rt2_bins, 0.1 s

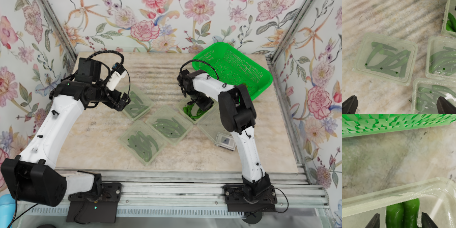R 417 -165 24, 17 -47 -87, -85 -52 12, 47. L 317 211 230, 51 -33 -80, -55 -84 -1, 89. Camera -148 13 885, 51 0 -86, 1 -100 1

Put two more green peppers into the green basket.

0 129 129 128 130 125 128 139 128 128 128 128 128 128 10
